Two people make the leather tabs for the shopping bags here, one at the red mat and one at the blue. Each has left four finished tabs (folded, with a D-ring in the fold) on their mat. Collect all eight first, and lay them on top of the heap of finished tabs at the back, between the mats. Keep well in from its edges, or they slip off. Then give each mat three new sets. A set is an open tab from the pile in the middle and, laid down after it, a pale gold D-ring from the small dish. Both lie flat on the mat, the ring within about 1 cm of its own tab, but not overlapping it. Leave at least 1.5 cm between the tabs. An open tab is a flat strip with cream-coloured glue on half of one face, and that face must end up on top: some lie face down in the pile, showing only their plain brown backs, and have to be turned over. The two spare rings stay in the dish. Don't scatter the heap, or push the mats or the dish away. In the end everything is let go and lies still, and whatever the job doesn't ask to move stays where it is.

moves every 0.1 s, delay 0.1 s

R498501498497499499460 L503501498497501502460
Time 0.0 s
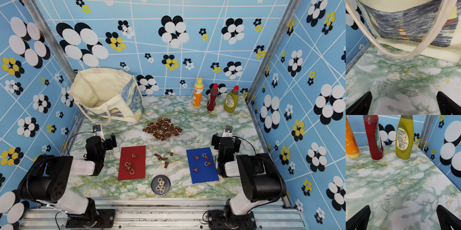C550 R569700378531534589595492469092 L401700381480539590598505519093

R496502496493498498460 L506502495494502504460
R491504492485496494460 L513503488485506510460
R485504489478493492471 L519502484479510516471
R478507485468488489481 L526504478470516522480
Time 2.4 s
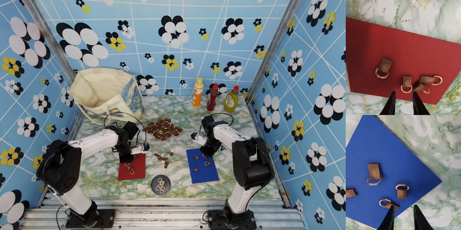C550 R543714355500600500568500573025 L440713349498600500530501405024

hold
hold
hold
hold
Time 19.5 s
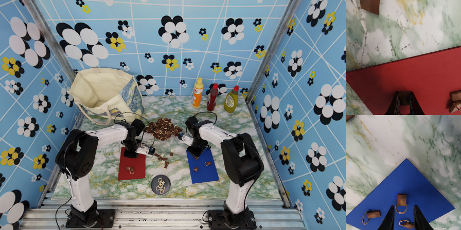C550 R527715357499600502563499578025 L446721359499600499484499401015

R502523495496500499500
R503518495497500499500
R503515494497500499500
R503513493496500499500
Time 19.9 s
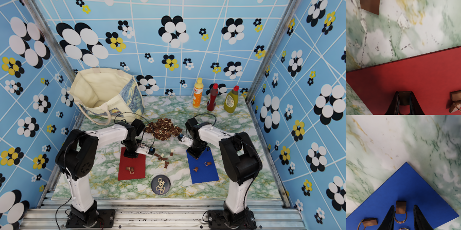C550 R527718357499600502563499578025 L446721359499600499484499401015

R503511493496500498500
R503511493496500498500
R503511493496500498500
R503510494496500499500
R502507495
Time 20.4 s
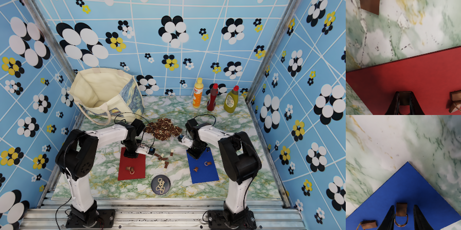C550 R527720356499600501563500578025 L446721359499600499484499401015

R501503497
hold
hold
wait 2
R500500500500500500485 L500493500
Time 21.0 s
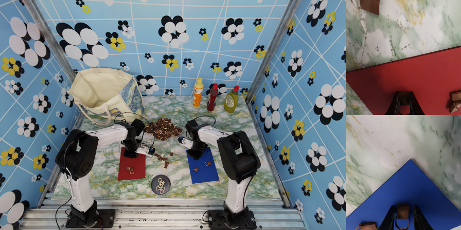C550 R528721355500600499563501578025 L446721359499600499484499401015

R500500500500500500485 L500487500
R500500500500500500492 L506475506502495499500
L512466512504489498500
L524464524507477495500
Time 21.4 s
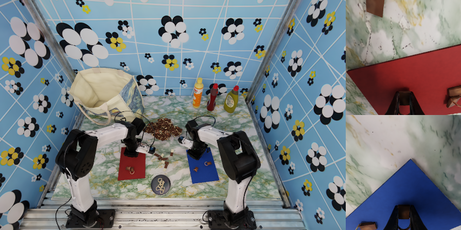C550 R528721355500600499563501578014 L447718360499600499485499401015

L532467532508466493500
R500500500500500500506 L542479541508455489500
L547493546507447486500
L550501548505443483500
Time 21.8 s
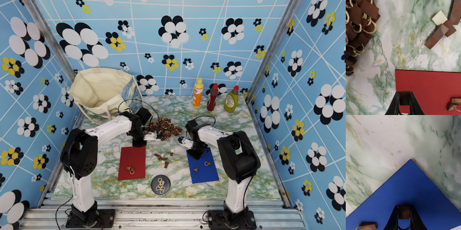C550 R528721355500600499563501578015 L458708371505599510515509402015

L552501552506441480500
L549497552507445479500
L544495549507450479500
L531499537505462484500
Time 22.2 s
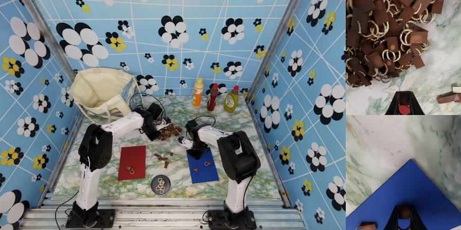C550 R528721355500600499563501578015 L473711385512597519562507422015

L522502528504472487500
L512505518504483492500
L507505513504489494500
L505503512505494496500
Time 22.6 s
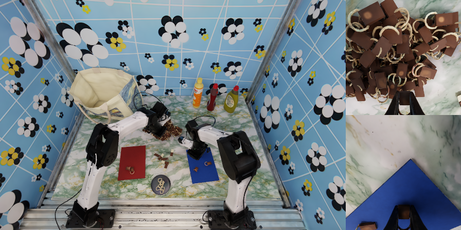C550 R528721355500600499563501578015 L479713390516596523580501440015

L503505509504496497500
L502506507503497498500
L501507506502497499500
L501505506503498499500
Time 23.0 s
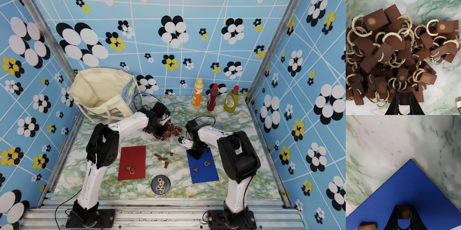C550 R528721355500600499563501578015 L480713392517595525582500443015

L501504506503498499500
L501503506503498499500
L501502506503498499500
L500502505502498499500
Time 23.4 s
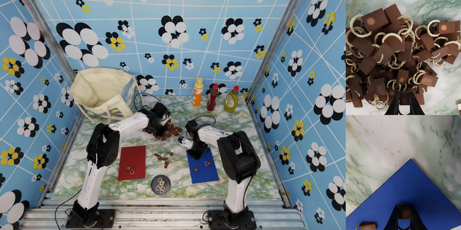C550 R528721355500600499563501578015 L480714392518595526582500443015

L500502504
L500501502
hold
hold
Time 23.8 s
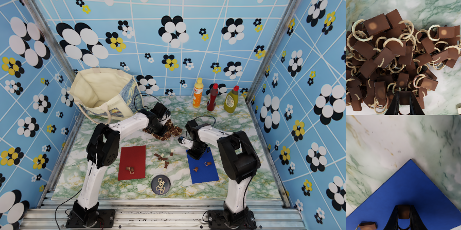C550 R528721355500600499563501578015 L481714393519594527583500444015

hold
hold
hold
L499500500500500501514
L499500500500500501514
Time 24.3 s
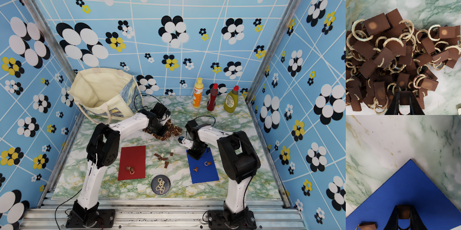C550 R528721355500600499563501578015 L481714393519594527583500444017

L499494500500500500510
L499487500
L498478499500501500500
L498469498500502501500
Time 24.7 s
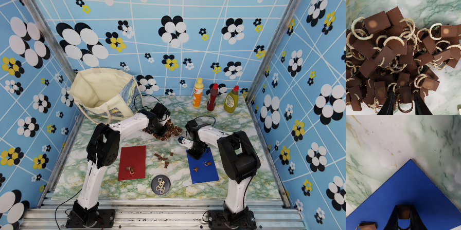C550 R528721355500600499563501578015 L480715392518595527583500444028

L491467490501508503500
L483469481501513505500
R500493500 L469475464500523509500
R500486500 L460476454499530511500
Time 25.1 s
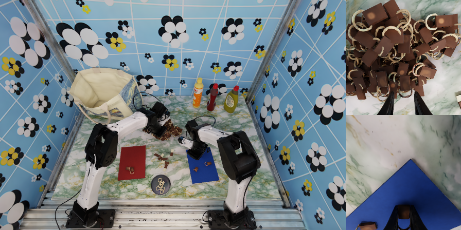C550 R528721355500600499563501578015 L477712388515596523579502439028

R493472509502502501500 L452478445499539513500
R485459519505504503500 L446480442498544513500
R469455538510508506500 L442482438497548513500
R457459547513512508500 L441484436495550512500
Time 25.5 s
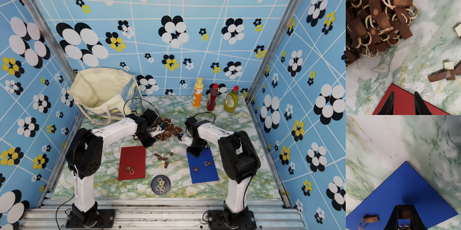C550 R526715359499600501564500577015 L463710370508599514553507415028

R446474555513516511500 L445487439494549510500
R438490559513518513500 L448489441493547509500
R437498561512519514500 L456496450493541507500
R436497565514519516500 L463502456494536505500
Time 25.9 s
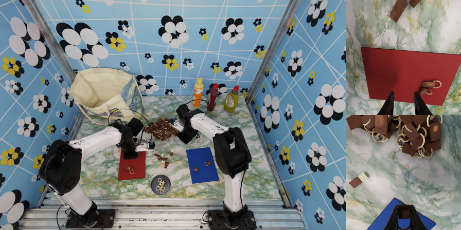C550 R512709377492599515574496567015 L446708351502600505511505401028

R442493559514517516500 L474507470495527503500
R449492552513514515500 L483510480497519501500
R464497534509510512500 L492507492499511500500
R475502522507507509500 L497505498501506499500
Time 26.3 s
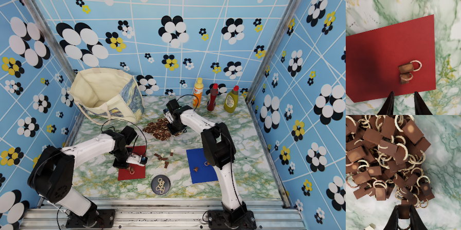C550 R498710394484595527583498555015 L438713341497600498486498401028

R483506512505504506500 L499499501502504498500
R485507508504502505500 L499498500501502498500
R487508505503501504500 L498496499
R488509502502501503500 L498496498
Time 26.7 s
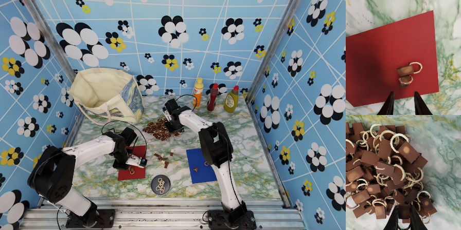C550 R495712397482593532586499551015 L438714341498600500482499402028

R489506502502500503500 L498496498
R489504502502500503500 L498496498
R489502502502500503500 L498496497
R488501502502500503500 L499496497
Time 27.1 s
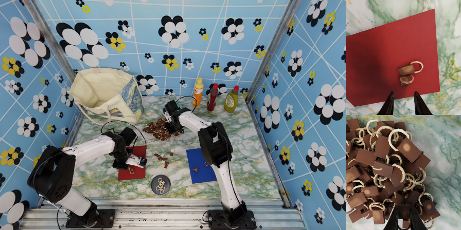C550 R495714397482593532586499551015 L437714342498600500482500402028

R489501502 L500496496
R489501501 L501497496
R489501501 L501499497
R491501500 L501500498
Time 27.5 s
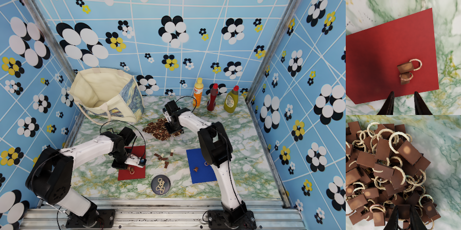C550 R494714398481593533586499551015 L437713341498600500481500402028

R494501500
R497500501
hold
hold
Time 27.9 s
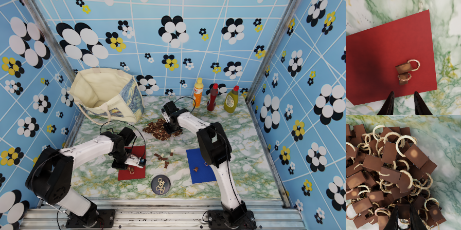C550 R493715398480592533586500551015 L437713341499600499481499402028

hold
hold
hold
hold
R500499500500500499515 L500502501
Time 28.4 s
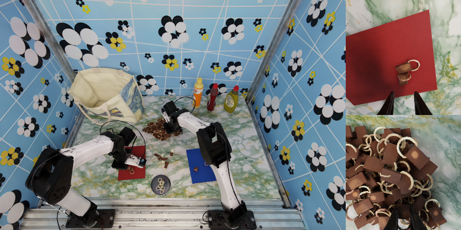C550 R492715398480592533586501551015 L437713341499600499481499402028

R501499500500500499515 L500505501500498500500
R501491500500500499509 L499510501500496500500
R500483500 L499516502500495500500
R501471500 L499520502500495500500
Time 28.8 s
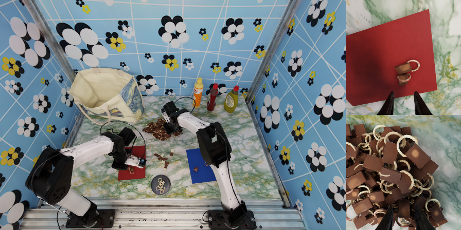C550 R493715398480592533586501551028 L437714341499600499482499402028

R501462500500501500500 L501522503501496500500
R507462490498505501500 L502519504
R513465479495510502500 L502515505
R524472461491518502500 L502510506
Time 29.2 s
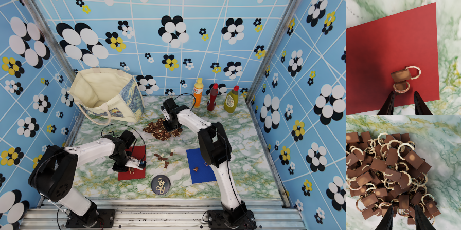C550 R493710397481593531587502549028 L437719340498600499484499401028

R532476449488525503500 L502507504
R540480437486533503500 L501506503
R544483431485538503500 L500506502
R548485426484542501500 L500506501
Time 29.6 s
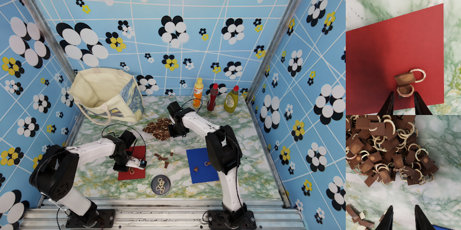C550 R502707381486597522596508527028 L437720341499600500484500401028

R549486425484545500500 L500506501
R548490428485545498500 L500505500
R547494430486544497500 L500503500
R541503439488539496500
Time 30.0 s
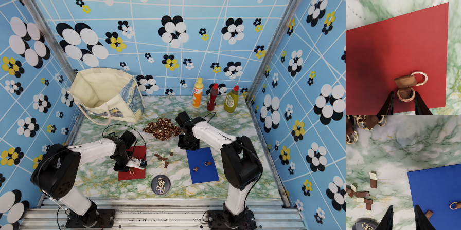C550 R515705357493599510599508485028 L437721341499600500486500401028

R536510447490535495500
R527516464493526496500
R520518476496519497500
R512513491500512499500
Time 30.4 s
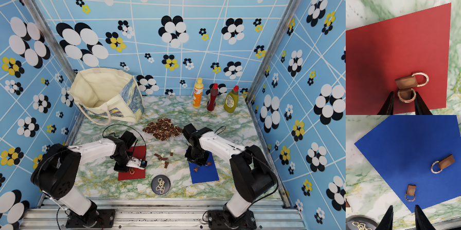C550 R524710341499600498590500456028 L437721341499600500486500401028

R507508499502507500500
R504501503503504500500
R504498502502503500500
R505498499
